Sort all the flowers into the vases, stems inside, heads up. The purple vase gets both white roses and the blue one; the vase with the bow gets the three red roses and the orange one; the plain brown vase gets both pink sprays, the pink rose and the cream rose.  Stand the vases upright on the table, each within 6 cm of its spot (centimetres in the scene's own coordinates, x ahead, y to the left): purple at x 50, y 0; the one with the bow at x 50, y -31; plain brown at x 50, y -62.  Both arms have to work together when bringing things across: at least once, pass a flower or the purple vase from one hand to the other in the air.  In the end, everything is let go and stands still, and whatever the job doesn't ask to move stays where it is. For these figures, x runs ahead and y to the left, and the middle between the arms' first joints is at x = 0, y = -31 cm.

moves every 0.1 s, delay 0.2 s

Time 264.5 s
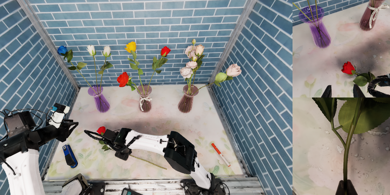C551 R468696311483598504533502594004 L414637329533561572591500458029

R492479503503499507497
R492480503502500507497
R492480503502500507497
R492480503502500507497
R493480502502499506497
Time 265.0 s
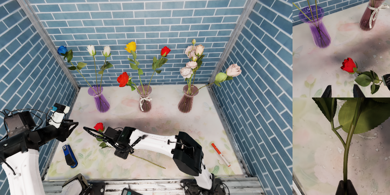C551 R467691312476597506533502594004 L414637329533561572591500458029

R494482502502500505497
R495485501502500504497
R496490501501500503497
R497494502
R497497502
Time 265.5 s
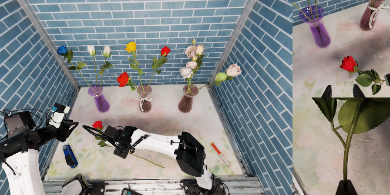C551 R466688312473596508533502594004 L414637329533561572591500458029

R498498501
hold
hold
hold
R502491506503500502497
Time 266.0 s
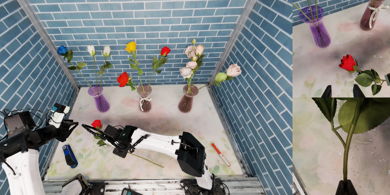C551 R465686313471595508533502594004 L414637329533561572591500458029

R503481512506499505497
R505462523511499510497
R508447532516499513497
R511441537519500514497
R511442539521500513497
R510446539521500513497
R509449539521499512497
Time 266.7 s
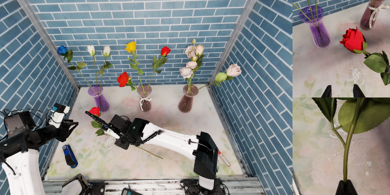C551 R466667322455587521533494594004 L414637329533561572591500458029

R508448540521499512497
R507444540521500513497
R505440540521500514497
R504433540522500515497
R502426540523499517497
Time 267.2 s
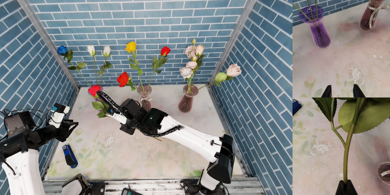C551 R470646336441571539535479591004 L414637329533561572591500458029

R501422538523499518497
R501421537523498518497
R500421536523498518497
R500423537522498518497
R500426538522498517497
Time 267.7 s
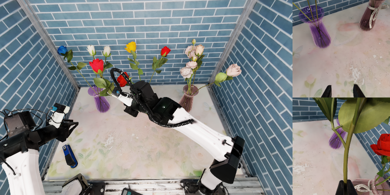C551 R474621351431548554541464584004 L414637329533561572591500458029

R497439538519498516497
R494454538517498514497
R491472536512498511497
R491480533510498510497
R492486531509498511497
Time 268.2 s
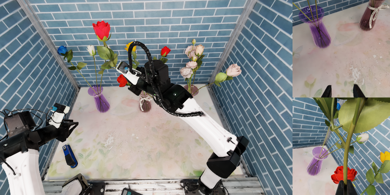C551 R477595364424519563550455574004 L414637329533561572591500458029

R495489530508499512497
R496496530506499512497
R496506531504500512497
R495520530500500511497
R495529529498500510497
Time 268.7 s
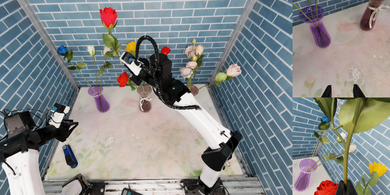C551 R479588374423505564555454570004 L414637329533561572591500458029

R498537529496501510497
R502540528496501511497
R501531522497501510497
R503530520497501510497
R505528519497501511497
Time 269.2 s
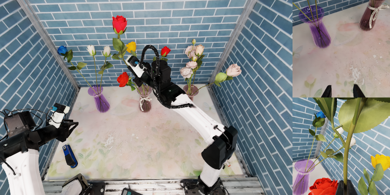C551 R480600382424502565559462571004 L414637329533561572591500458029

R506531519496502511497
R508537520494502510497
R508539520494502511497
R508541520494502509497
R506545521492502509497
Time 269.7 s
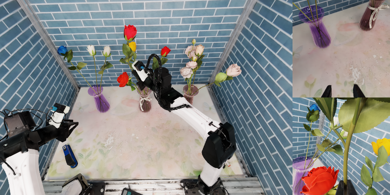C551 R484611387425500566564472572004 L414637329533561572591500458029

R505546521492502509497
R504543519492502509497
R504543518492502509497
R503540517493502508497
R503536515494502507497
